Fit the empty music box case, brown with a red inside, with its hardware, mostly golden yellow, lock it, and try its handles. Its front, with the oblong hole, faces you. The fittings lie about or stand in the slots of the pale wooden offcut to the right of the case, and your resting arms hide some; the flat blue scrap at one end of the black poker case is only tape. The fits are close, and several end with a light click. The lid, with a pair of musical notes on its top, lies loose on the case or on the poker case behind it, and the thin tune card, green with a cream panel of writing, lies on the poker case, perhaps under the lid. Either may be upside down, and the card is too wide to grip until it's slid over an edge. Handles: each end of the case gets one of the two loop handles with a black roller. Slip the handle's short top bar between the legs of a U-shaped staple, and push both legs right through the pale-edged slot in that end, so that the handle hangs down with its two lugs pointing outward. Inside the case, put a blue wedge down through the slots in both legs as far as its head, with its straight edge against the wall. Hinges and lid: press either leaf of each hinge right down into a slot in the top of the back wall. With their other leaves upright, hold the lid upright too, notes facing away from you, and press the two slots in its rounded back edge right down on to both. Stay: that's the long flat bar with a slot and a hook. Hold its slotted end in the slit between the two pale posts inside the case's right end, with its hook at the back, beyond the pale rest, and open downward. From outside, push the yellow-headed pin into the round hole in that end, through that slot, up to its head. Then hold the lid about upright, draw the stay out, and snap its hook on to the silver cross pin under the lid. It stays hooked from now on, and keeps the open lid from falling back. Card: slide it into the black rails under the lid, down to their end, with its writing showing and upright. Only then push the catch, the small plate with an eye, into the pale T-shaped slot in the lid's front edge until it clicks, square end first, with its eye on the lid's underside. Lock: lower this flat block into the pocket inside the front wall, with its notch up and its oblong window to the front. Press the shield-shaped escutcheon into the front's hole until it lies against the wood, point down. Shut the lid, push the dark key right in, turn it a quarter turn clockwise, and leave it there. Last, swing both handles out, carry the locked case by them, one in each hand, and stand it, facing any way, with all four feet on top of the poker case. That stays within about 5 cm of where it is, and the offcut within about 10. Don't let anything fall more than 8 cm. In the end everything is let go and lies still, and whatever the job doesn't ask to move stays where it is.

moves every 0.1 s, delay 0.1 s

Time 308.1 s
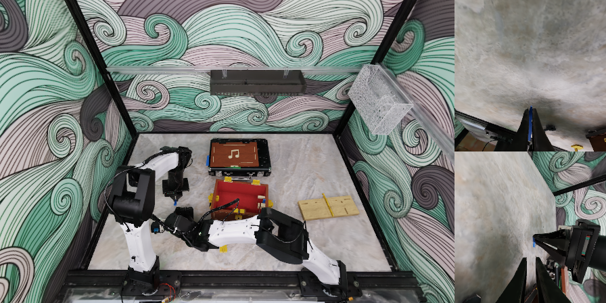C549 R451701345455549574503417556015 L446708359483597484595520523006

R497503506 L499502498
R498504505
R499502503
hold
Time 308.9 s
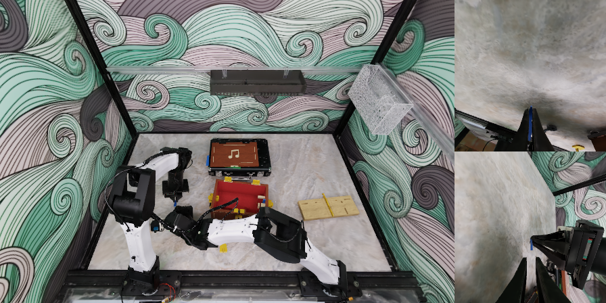C549 R451701347455549575503417556015 L446709358483597483595521523006

hold
R499502503
R498503506
R497505509499500500500
R498506510
R499505508
R499504506
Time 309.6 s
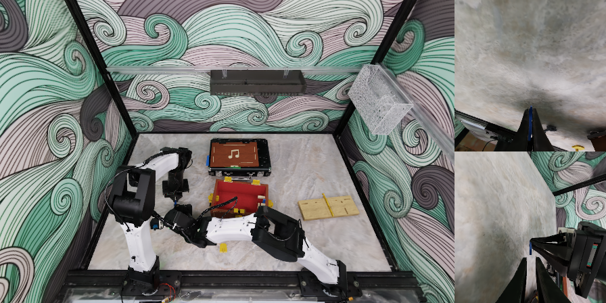C549 R449702349455549574503418556015 L446709358483597484595520523006

R497504505
R496505506
R497506507
R499506505
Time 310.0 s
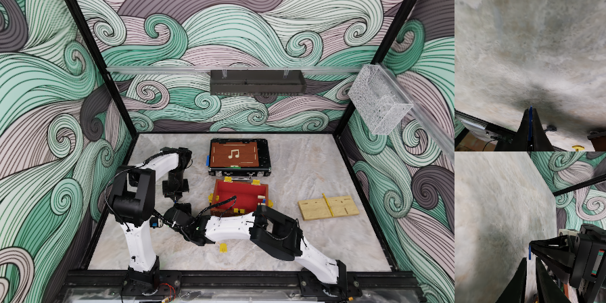C549 R448703351454549574504418557015 L446709358483597484595520523006

R501504503
R501502501
hold
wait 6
R501501501499500499485
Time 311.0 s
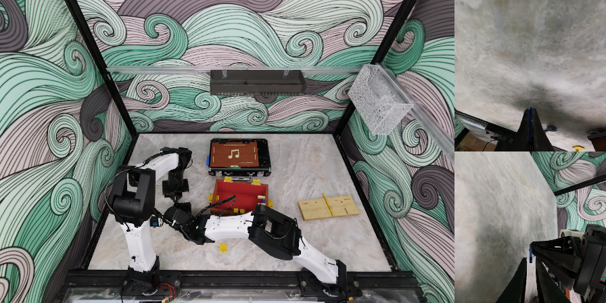C549 R448704352455549574503418557015 L446709358483597484595521523006

R501501501499500499485
hold
hold
hold
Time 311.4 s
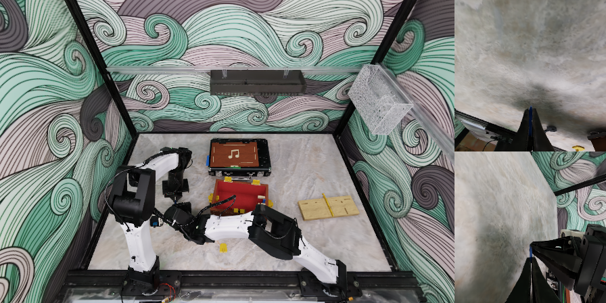C549 R448704352454550574503418557003 L446709358483597484595521523006

hold
L500499500500500500519
L500499500500500500519
L498490502500500500521
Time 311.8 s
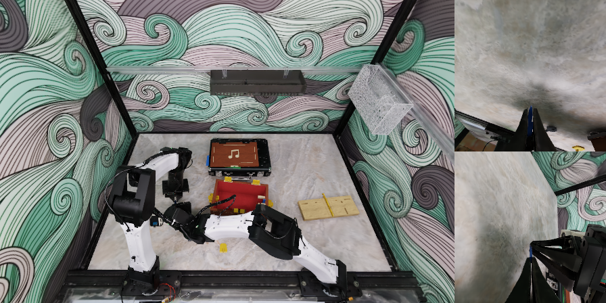C549 R448704352455550574502418557003 L446709358483597484595521523016

L496480503500500500506
L495471505500500500509
L495464508501500499506
L495471505
